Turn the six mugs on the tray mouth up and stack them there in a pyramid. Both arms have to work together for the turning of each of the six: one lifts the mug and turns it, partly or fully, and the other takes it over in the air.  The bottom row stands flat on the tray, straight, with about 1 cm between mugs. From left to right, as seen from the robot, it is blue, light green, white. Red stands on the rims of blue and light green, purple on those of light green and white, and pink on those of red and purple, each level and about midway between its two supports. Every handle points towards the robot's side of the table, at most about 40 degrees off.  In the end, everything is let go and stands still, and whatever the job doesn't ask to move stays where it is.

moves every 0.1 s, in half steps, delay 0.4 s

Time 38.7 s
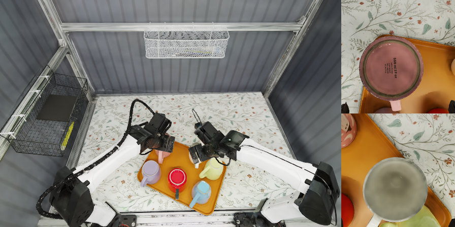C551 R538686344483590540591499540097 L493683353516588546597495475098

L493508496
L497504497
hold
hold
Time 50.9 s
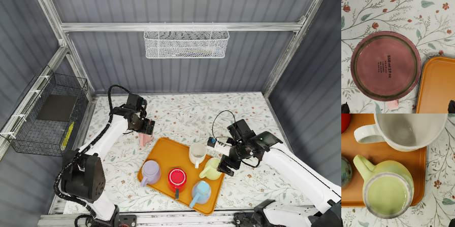C551 R559687334470594518542496591097 L470686375512590541597498475097

R499512483491494504500 L503454497509496496500
R499508481491494504500 L502458499509496496500
R497506480493496504500 L499464496509496498500
R497502482493496504500 L499464498509496498500
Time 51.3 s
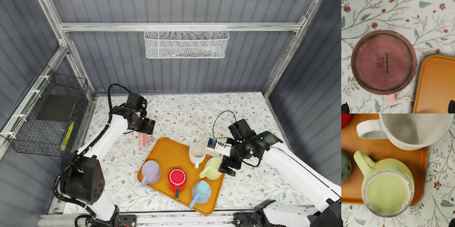C551 R560688334470594516537496593097 L470684374512590541597498475097

R497502482493496504500 L499464498509496498500
R496502484493496504500 L499466498507496496500
R498502485493498504500 L500470500507496498500
R500502487 L499480502505496497500
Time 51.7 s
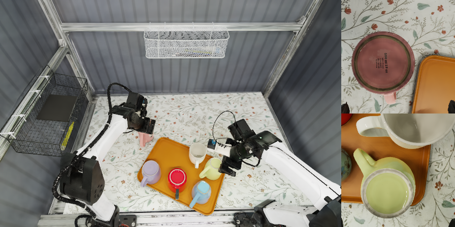C551 R560689333470594515536496593097 L470683374512590542597498475097

R500502492 L500494500
hold
L500504500
L500504500
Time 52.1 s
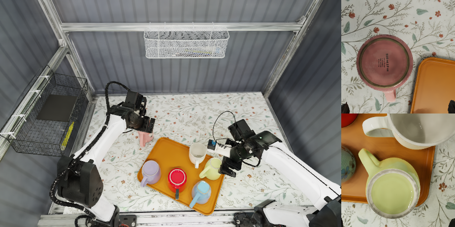C551 R559689332469594513535499594097 L470679373513589544597498476097

hold
hold
hold
hold
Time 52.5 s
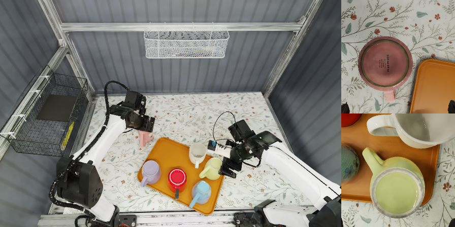C551 R559690331468594511534501594097 L470678374513588546597498478097

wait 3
R493510508504502501500
R484522518507502504500
R477542522507502504500
R472550525507502504500
R472540523506502502500
R473538521
R477532520506504502500
R483534516
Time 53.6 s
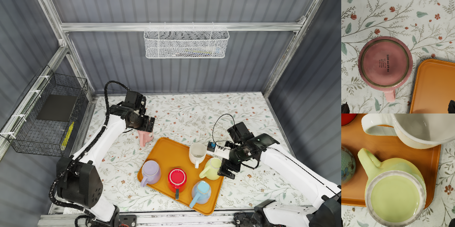C551 R559693332467594512535500594097 L470678374513588546597498478097

R488526513
R488522513
R488520513502502499500
R489524509
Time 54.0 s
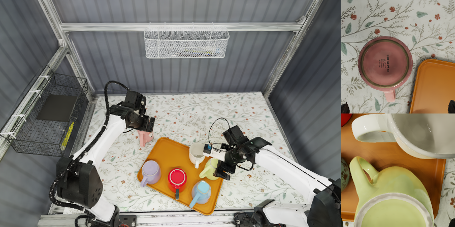C551 R556700333466593512534500594097 L470678374513588546597498478097

R491524508
R493522504499502496500
R493522504497502495500
R494518505
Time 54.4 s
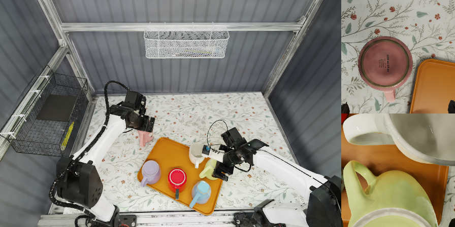C551 R555703333466593513535500594097 L470678374513588546597498478097

R496514505
R496508505
R496508505
R497508503
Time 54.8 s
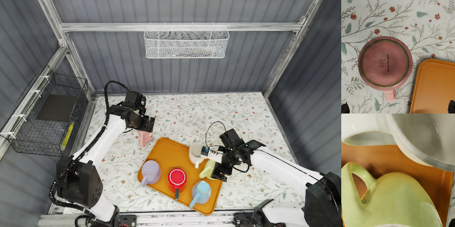C551 R554706333466593511535501594097 L470678374513588546597498478097

R497506503
R499504504
hold
hold
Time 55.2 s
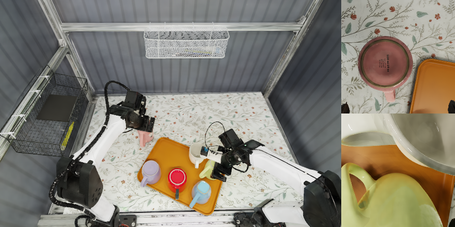C551 R554706333467594511535501594097 L470678374513588545597498478097

hold
hold
hold
R501498498500498500460
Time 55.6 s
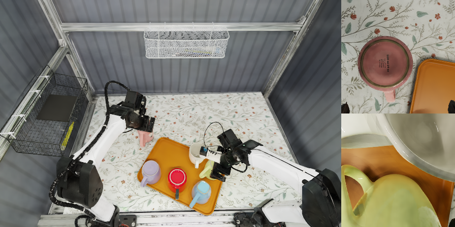C551 R554707334468594512536501593097 L470678374513588545597498478097

R501498498500498500460
R500498500500498500460
R500500500502498501460
R500498500502498501460
hold
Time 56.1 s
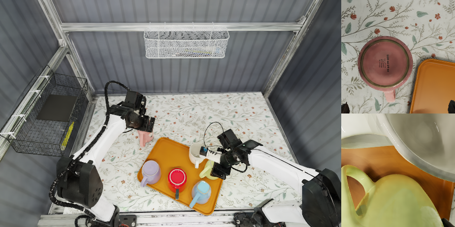C551 R554707334468594512536501593077 L470678374513588545597498478097

R498476499 L507496490497502495500
R496452501503498503490 L514490481493502490500
R497430497 L523478469489502480500
R496408501505498506490 L532464461487502471500
R494396500508498509490 L540444455488502463500
R496396493507496510490 L545426453489500457500
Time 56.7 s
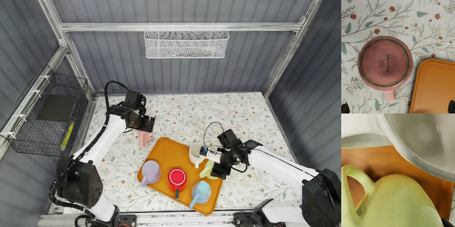C551 R554707334468594512536501593077 L470678374513588545597498478097

R498406485509496519490 L549412447491500452500
R497412482513494529490 L548406443490500449500
R493412481514492537490 L546408443490500449500
R490408485517492542490 L543410444488500449500
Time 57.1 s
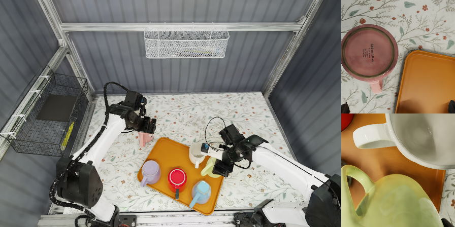C551 R554697333468594511535501594077 L474677369522590537596485477097

R484404485518490547490 L541414445486500448500
R480400484518488551490 L541412445487502446500
R475390486521488556490 L541410445488502447500
R470382487526486562490 L541410445488502447500
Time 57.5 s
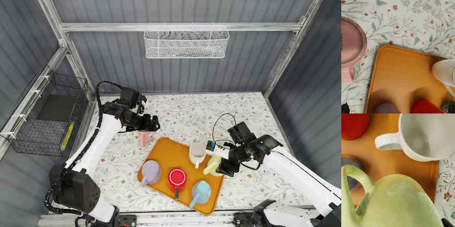C551 R556687330460590515534499594077 L481668363541585533591464479097

R465376492529486565490 L541408445490502447500
R464370496532486568490 L540410447488502447500
R457370504535486566490 L538412447488502447500
R456370508537486567490 L537416450488502447500
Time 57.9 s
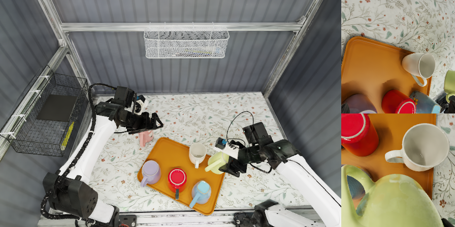C551 R556677328444580521534499594077 L486659357559576527581444483097

R452374513537486567490 L537420452488502447500
R454374516537486567490 L536420454488502447500
R453376520537488565490 L536418456490504447500
R453374520538490563490 L537416459491504445500
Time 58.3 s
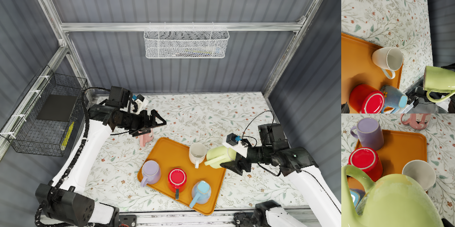C551 R554663328425560528533497594077 L491649350574563523566426488097

R455378518537490561490 L536414461493506446500
R456378514538490557490 L535416460492506448500
R457378512538492555490 L535416460496508449500
R459378513538494555490 L532420461497508451500
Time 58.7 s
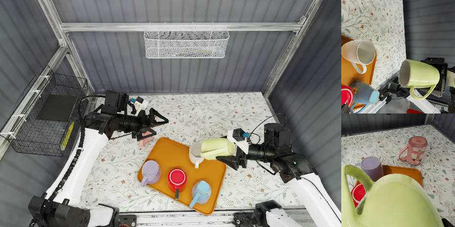C551 R548654331413536533534496594077 L496642345586547521548413496097

R460382515538496555490 L527426466498508456500
R465384521536500554490 L523430469500508458500
R469386520535502552490 L518438474502506463500
R477386516534502549490 L513448477503506470500
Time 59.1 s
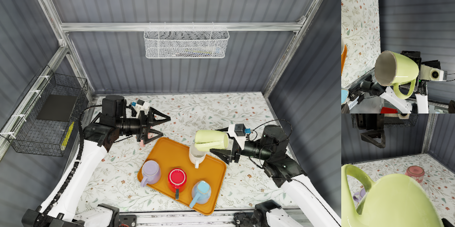C551 R541647334406513533533497595077 L501636341594528520528404503097

R487394509533504545490 L508450479505506476500
R494402505530504540490 L506456481508506481500
R498412501526504533490 L504464478509506484500
R500418500523504530490 L502472478508506488500
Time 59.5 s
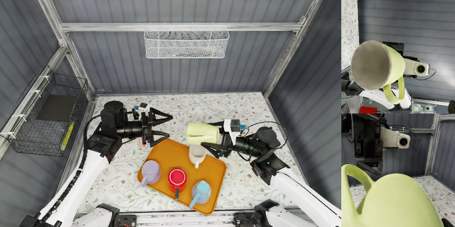C551 R533641338405494530530498595077 L504632339598513518511401509097

R500424500521504527490 L502474480507506490500
R500424500520504525490 L502474480509504490500
R500424500519504522490 L502480480507506492500
R501424498519504520490 L502484480506504493500
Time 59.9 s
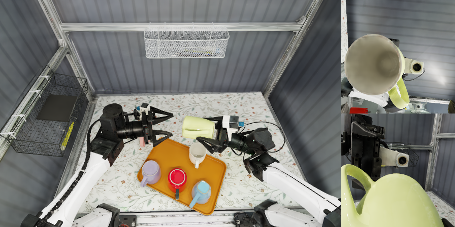C551 R529637341406483528529497596077 L505630339598506518504401511097

R505422497519504520490 L499480483508504494500
R509420496522506519490 L499480483508504494500
R511422497522506519490 L499480483510504495500
R512422495522506519490 L499480483509504496500
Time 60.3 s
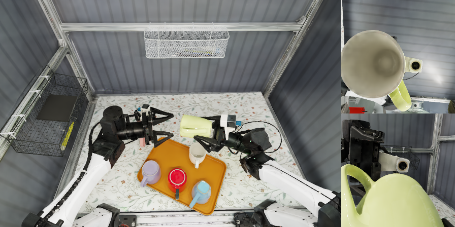C551 R527637341406480528528499596077 L506630339598503517501401512097

R512422495522506519490 L499480483509504496500
R512422495522506519490 L498482485507504496500
R512430495520504516490 L500486487505502497500
R510450495515504513490 L500494494
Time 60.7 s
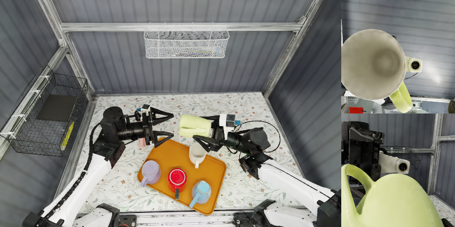C551 R526636342406480527528500596077 L506630338598502517500401512097

R508474494510502507490
R506490495 L499504502
R503496497 L499504502
L499504502
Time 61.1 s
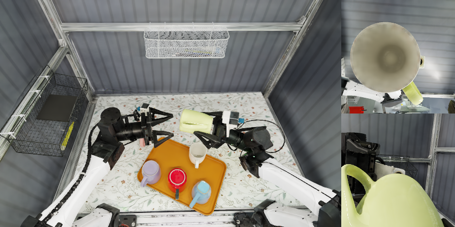C551 R527629342408473528530495595077 L506627336599500516498400508097

L499504502
hold
R500504500
R499506502
